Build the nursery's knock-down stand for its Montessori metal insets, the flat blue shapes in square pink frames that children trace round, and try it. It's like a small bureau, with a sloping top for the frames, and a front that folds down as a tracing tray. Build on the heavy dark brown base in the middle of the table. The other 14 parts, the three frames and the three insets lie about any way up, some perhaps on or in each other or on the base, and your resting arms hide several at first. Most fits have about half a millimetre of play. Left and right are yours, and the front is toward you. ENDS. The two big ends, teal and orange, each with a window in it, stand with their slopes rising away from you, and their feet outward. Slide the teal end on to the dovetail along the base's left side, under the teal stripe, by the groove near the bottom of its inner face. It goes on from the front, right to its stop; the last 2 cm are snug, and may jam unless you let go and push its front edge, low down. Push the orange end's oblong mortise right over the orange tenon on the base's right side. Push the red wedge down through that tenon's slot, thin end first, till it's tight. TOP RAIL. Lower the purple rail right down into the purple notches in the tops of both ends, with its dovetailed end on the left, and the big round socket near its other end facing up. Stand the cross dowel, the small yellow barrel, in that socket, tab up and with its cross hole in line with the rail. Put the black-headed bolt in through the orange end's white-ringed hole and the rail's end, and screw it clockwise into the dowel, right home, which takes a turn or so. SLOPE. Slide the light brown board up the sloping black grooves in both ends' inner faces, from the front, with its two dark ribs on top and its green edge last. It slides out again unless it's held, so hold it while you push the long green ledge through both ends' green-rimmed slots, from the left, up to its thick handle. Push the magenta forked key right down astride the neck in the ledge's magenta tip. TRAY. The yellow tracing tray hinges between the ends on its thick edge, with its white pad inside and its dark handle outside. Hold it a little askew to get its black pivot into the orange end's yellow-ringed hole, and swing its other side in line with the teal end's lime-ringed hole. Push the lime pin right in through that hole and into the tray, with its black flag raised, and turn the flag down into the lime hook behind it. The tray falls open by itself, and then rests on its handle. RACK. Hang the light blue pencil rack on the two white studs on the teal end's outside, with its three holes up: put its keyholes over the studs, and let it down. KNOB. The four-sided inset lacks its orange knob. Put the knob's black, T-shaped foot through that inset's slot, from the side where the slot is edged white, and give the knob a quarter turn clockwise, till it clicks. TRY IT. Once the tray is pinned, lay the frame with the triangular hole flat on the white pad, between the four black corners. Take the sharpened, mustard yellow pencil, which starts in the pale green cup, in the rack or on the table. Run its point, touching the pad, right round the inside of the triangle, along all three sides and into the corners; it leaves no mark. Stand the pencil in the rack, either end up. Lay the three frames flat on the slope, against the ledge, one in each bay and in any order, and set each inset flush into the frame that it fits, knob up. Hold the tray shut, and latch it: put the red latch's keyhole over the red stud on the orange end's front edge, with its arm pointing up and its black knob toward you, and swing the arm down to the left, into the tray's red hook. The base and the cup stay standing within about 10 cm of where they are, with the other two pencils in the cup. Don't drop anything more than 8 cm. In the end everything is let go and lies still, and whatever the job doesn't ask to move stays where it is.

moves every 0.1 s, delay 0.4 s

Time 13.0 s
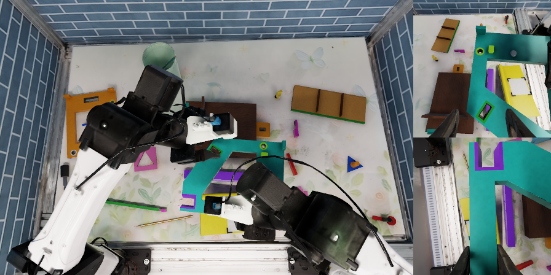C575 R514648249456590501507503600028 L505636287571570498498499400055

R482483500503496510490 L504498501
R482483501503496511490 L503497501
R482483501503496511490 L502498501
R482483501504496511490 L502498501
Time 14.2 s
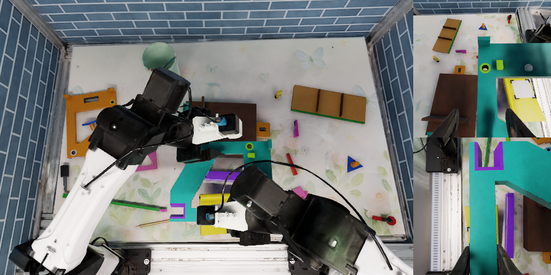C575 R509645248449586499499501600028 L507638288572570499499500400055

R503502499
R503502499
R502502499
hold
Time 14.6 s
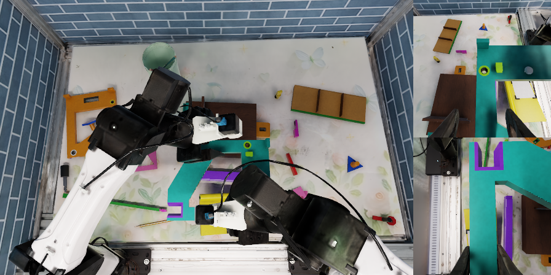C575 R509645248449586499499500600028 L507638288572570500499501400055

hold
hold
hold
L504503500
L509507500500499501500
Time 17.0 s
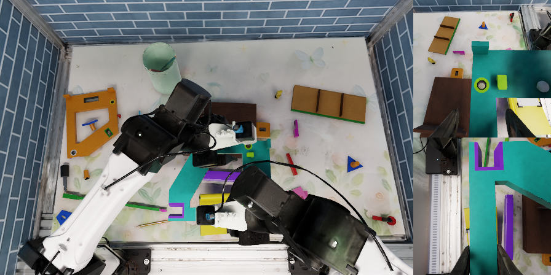C575 R509645248449586499499501600028 L515645287571571500500501400055

L500501501499501500460
L500501501499501500465
L500501501499501500473
L500501500499500500473
L500501500499500500473
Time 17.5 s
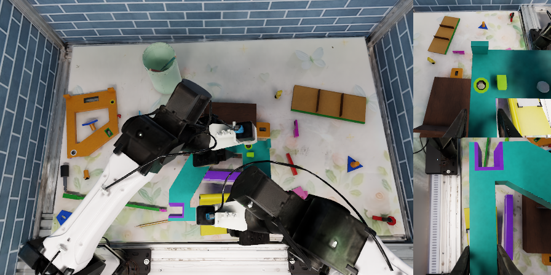C575 R509645248449586499499500600028 L515645287571571500500500400028

hold
hold
hold
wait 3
R500499500500500500517
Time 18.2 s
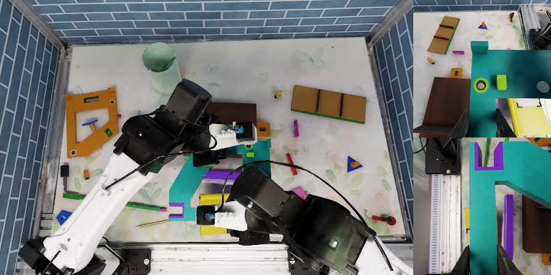C575 R509645248449586499499501600028 L515645287571571500499500400028

R500499501500500500517
R500499500500500500515
R502502499 L501496500
R503503499498500497500 L501492499
R503503499498500497500 L501492499502501498490
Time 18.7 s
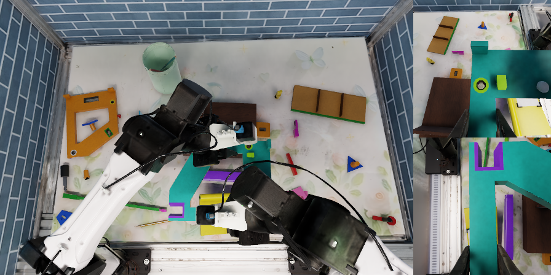C575 R509645248448585500499500600043 L515647287570572499499499400028

R503504499498500497500 L501492500502501498490
R502506499498500497500 L501492500
R501506499498499497500 L501493499
R500505499 L501494499
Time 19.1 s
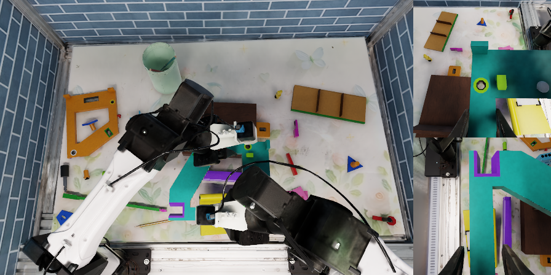C575 R509643248447585500499499600043 L515648287569572498500498400028

R500503499 L500495499
L500495499
L500496499
L501496498
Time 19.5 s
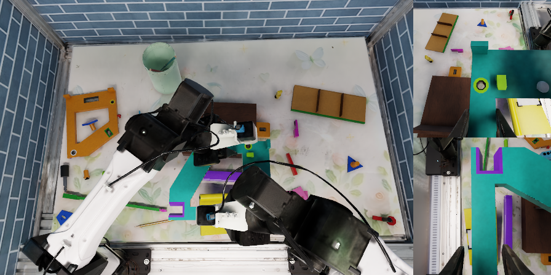C575 R509645248450586499499501600043 L515647287569572499499499400028

L500497498
L500497498
L500497499
L500498499
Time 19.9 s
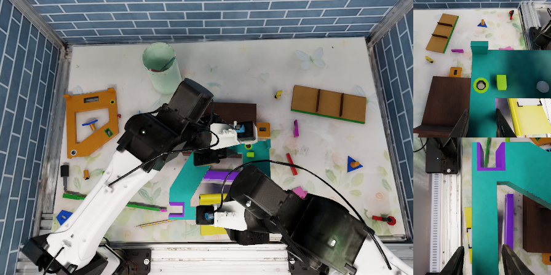C575 R509645248450587498499501600043 L515646287570572499499500400028

hold
hold
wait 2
R507491501
R514483502499501499500
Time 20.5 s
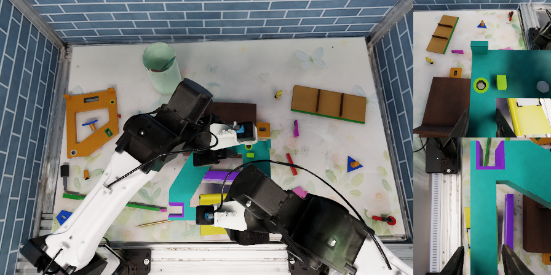C575 R509645248450586499499501600043 L515646287570571499499500400028

R516479500
R515482497499500499500
R511493495497499497500
R509497496497499497500
R506499498497500498500
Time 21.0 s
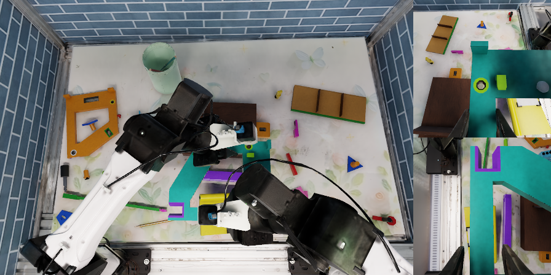C575 R511639249448585501500499600043 L515646287570571499499500400028

R503501499
R502503499
R501503500
R500504500
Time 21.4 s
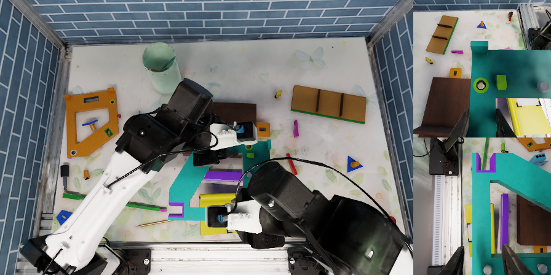C575 R514635248448585501499499600043 L515646287570571499499500400028

R500504500
R499504500
R499504500
R499503500
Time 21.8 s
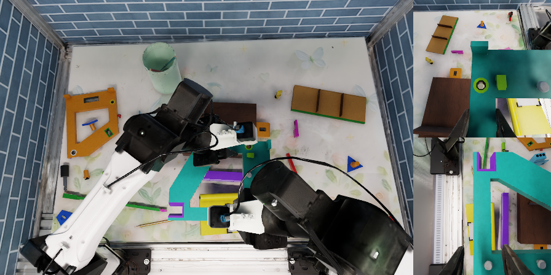C575 R515635248448586500499500600043 L515646287570571499499500400028

R500502500
hold
hold
hold
R506495500
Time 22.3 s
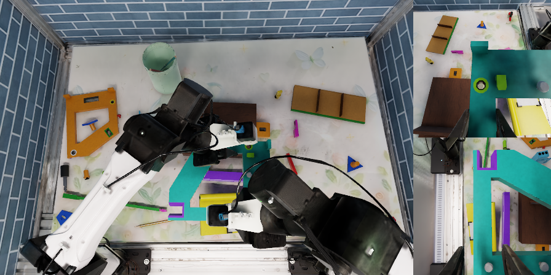C575 R514636248449586499499501600043 L515646287570571499499500400028

R511489501499502499500
R529491508499513497500
R544497513499523495500
R554504515498530494500
R556505516499533494500
R553508518499534495500 L500500500
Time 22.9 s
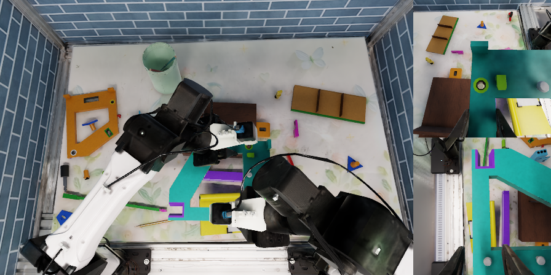C575 R518633250449586501505502600043 L515646287570571499499500400028

R550512521499534496500 L500500500499499500490
R551518522499534496500 L497502500494493500490
R552520523499534496500 L494504500489488500490
R552521522500534496500 L489508498481481500490
